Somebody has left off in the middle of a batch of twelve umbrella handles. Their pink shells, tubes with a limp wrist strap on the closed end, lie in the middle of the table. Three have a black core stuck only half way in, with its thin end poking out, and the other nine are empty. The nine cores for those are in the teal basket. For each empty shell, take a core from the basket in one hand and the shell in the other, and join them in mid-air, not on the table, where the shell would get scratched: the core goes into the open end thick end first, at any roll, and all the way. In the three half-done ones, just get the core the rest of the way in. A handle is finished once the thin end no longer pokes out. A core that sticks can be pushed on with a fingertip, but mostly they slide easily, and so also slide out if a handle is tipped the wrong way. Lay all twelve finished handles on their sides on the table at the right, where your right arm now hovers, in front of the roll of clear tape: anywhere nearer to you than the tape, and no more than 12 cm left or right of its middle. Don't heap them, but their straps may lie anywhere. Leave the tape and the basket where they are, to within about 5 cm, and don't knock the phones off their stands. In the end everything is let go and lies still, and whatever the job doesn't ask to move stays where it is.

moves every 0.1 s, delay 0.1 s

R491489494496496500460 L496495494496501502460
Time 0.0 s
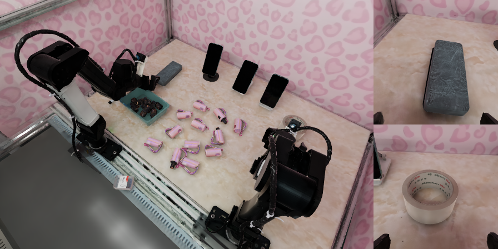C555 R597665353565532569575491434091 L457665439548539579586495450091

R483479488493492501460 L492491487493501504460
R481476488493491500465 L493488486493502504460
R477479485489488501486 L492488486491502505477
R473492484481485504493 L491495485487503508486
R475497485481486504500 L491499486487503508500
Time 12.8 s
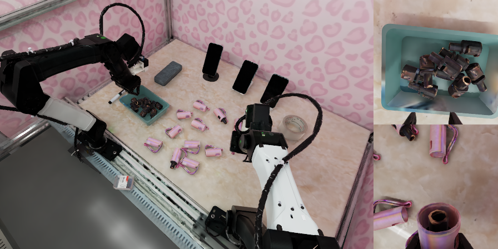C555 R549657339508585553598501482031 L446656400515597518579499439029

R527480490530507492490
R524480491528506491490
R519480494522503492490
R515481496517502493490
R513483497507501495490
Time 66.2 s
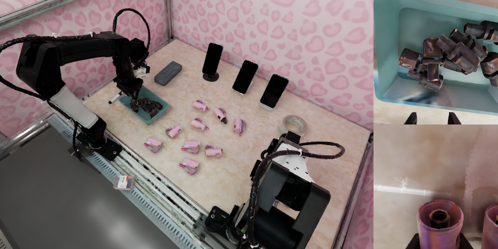C555 R565682312501600502586500448031 L442662399500600499584499445028

hold
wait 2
R501497501500501500514
R501495501500501500510
R501477502501500500508
R501459504
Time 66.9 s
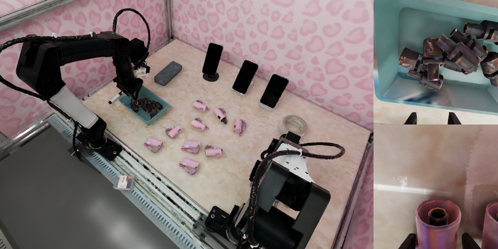C555 R565682311500600500585500448041 L442662399500600498584499445028

R499447521502497499500
R494447535502494499500
R488467541500492500500
R485486540499492501500
R487497538498494501500
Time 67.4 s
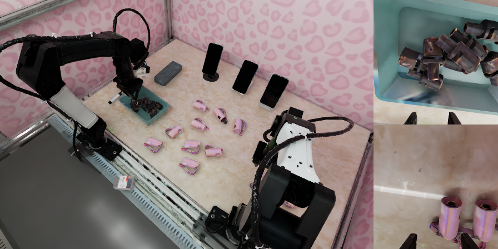C555 R564666323502600504589500454040 L442662399500600498584499445028

R489499542500494500500
R491497548502494499500
R492497550504493498500
R492497552505493498500
R492497553505492498500
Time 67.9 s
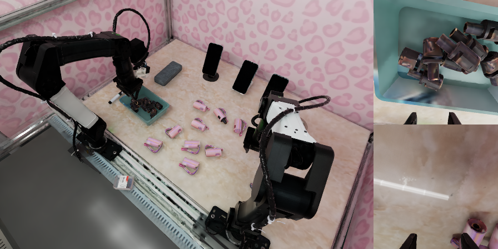C555 R559667337500600500593500462040 L442662399500600498584499445028

R491498554505492499500
R491498554504492499500
R490499552504492499500
R490498549504493499500
R492498535503494499500
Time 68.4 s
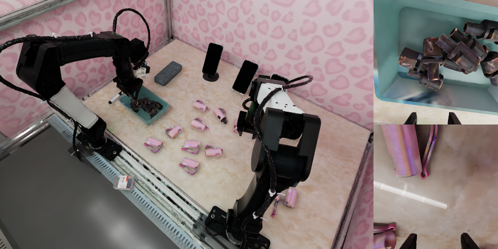C555 R557667356501600503596500471040 L442662399500600498584499445028

R493498529502495499500
R493499526502496500500
R493499526502495500500
R492500523501496500500
R493499520501496500500
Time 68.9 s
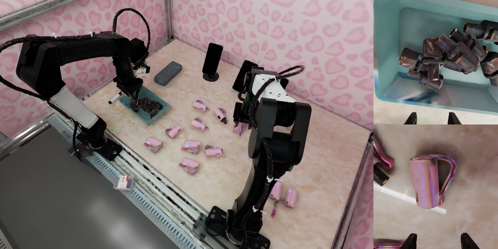C555 R555668366501600505597500475040 L442662399500600498584499445028

R493499517501496500500
R493499515501496500500
R493500514501496500500
R493500515501496500500
R493500515501496500500
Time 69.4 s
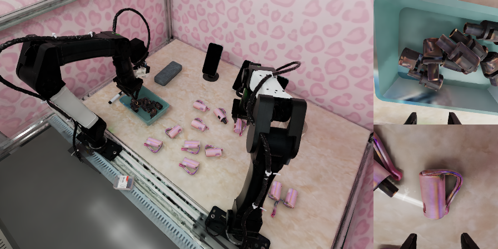C555 R554668371501600505597500476040 L442662399500600498584499445028

R494499512501497500500
R495499509501497500500
R495499507501497500500
R495499507501497500500
R495499507
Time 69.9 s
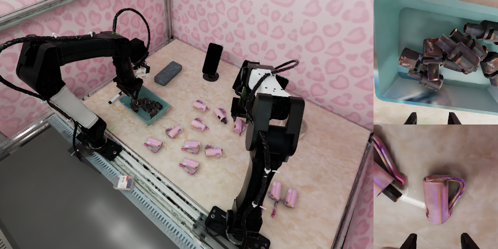C555 R554668372501600505597500477040 L442662399500600498584499445028

R495499507501497500500
R496500506
R498501504
R499501502
hold
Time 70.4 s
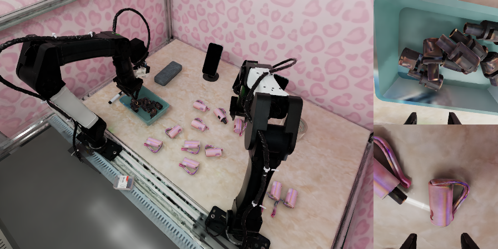C555 R553668374501600505598500479040 L442662399500600498584499445028

hold
hold
R503509505 L502510504
R507518509 L504518508500499500500
R507518509 L504519507
R506520508 L502524505
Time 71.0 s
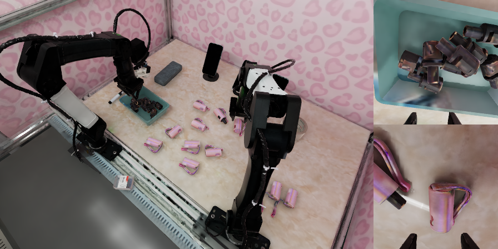C555 R553672375501600504598500481040 L443664401500600499584499445028

R504517507 L500524502500498500500
R504517505 L499524501
R504519501 L499522501
R503520498 L499520501
R503519497 L499518501
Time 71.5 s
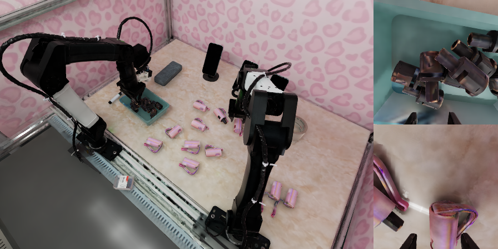C555 R553676378501600506598500481040 L444670401500600499584499445028

R504515497 L498516500
R503515497 L498515500
R503515497 L497516499
R503517496 L497517498498498501500
R503516495 L496515498498498501500
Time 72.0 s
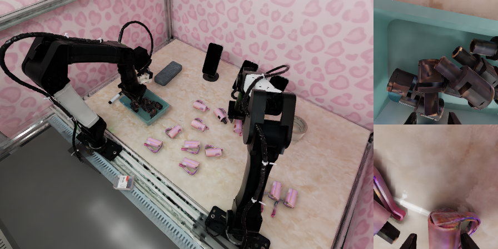C555 R553679379502600507598500481040 L444672402501600500584499445028

R503513494 L497512498498498501500
R503509495 L497510498
R503507495 L497509497
R502506495 L496509497
R502503497 L496509497498498502500
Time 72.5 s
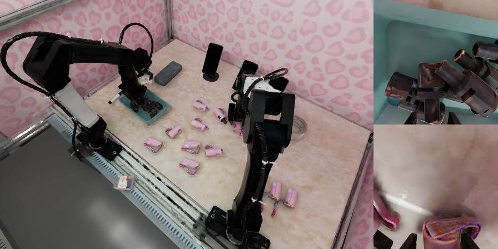C555 R554682378502600506598499481040 L444674402501600500584499446028

L497508497
L498504498
hold
hold
hold
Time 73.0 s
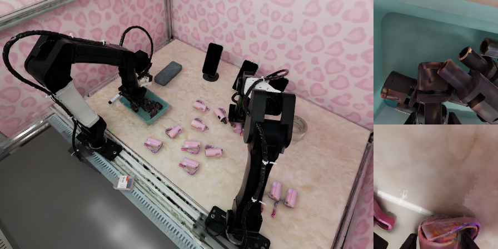C555 R554682377502600506598499480040 L443676401500600498585499447028

R499500500500500500461 L500500500500500500472
R499500500500499500461 L500500500500500500472
R499500500500499500470 L500500500500500500487
R500500500500500500470 L500500500500500500487
R500500500500500500470 L500500500500500500487
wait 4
R499484499 L500488500
R499468499 L500476500
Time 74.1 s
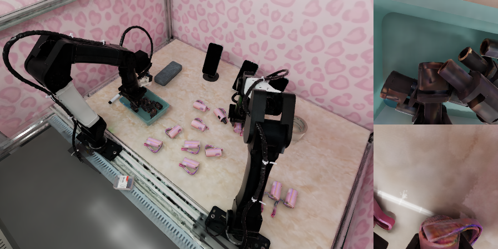C555 R554682377502600506598500480030 L443676401500600498585499447013

R498457498501505505490 L504461497501499498490
R496448501504511509490 L509449495503498496490
R493450499504516512490 L515450485503496492490
R490453496504519514490 L520457475502494490490
R489461497504516512490 L517471475499494492490
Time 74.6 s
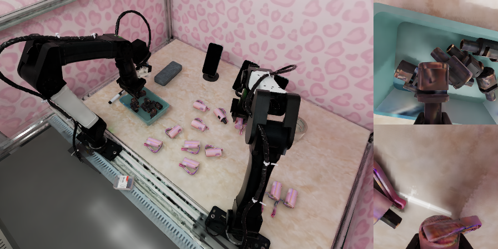C555 R554674377494600505596507472030 L446663401504600503586498449013

R485465496503517513490 L521476473498492490490
R483467497503518514490 L526477473498490487490
R486469499504515511490 L524479478499492488490
R484470499504517512490 L525477477499491486490
R481471497503518514490 L527477476498490484490
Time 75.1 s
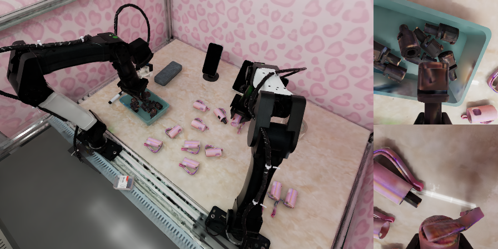C555 R549668375481598507587520455030 L453656390515599503589488456013

R477475495501520517490 L533475471496490482490
R476479493499521518490 L535474471495490480490
R475482493498522519490 L535475472493489480490
R475482494497522519490 L536475473492490479490
R475481496497522520490 L536475473490491479490
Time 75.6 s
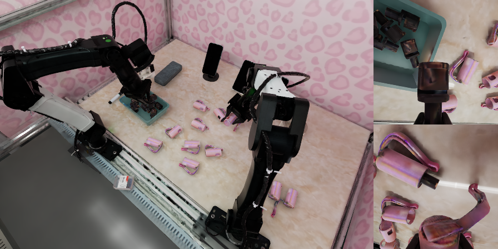C555 R542666372465593508570532436030 L463649379532595500589470466013

R476480498498521520490 L536475473489492480490
R476481497497521520490 L536476472487493481490
R475481497496520520490 L536475471486494481490
R474480498495519520490 L536474470484495481490
R474479498494519520490 L536472469484496482490
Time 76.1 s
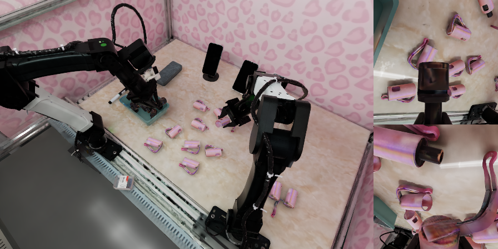C555 R533666368446584510542537417031 L475642368551585490583448481013

R473478498493518520490 L537472468483497483490
R472477497493517520490 L539471466482498484490
R471476496493516520490 L541474468482499485490
R472476496493514518490 L542477472483500487490
R473475497494511516490 L539478477486501488490
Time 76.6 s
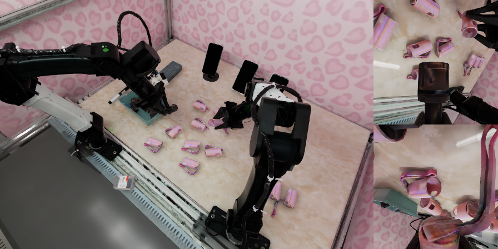C555 R525664366432572513515532406031 L486638356561575476577436495013

R474474497497508512490 L534482484489501489490
R477474496499506509490 L530484489492501489490
R479474496500504507490 L526487493494502489490
R482474497501503506490 L523490494496503490490
R484478497501502505490 L519492494497503492490
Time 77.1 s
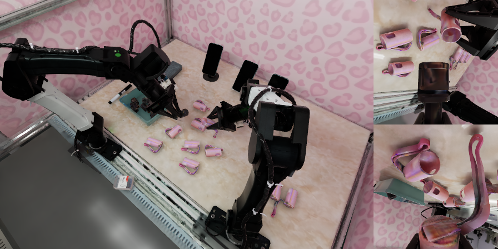C555 R518660364427567515506528404031 L495637353565569470573432503013

R485480496501502504490 L516495495497503493490
R486481496501501504490 L515495495497503494490
R486480496501501504490 L514496495497503494490
R487480497501501504490 L514496495498503494490
R489482497502501503490 L511495496498502494490
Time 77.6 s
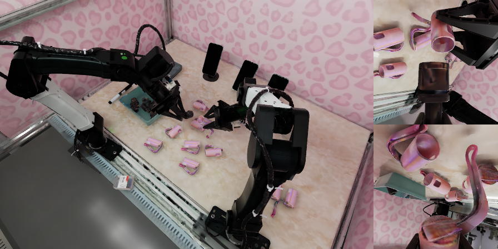C555 R515659363426565515504526403031 L498638353566568468572431505013

R492484498502501503490 L509493496499502495490
R493485498502500503490 L507492496499502495490
R494485499503500502490 L507492496499503495490
R494485499503500502490 L507492496499503495490
R495487499503500502490 L507492496499503495490
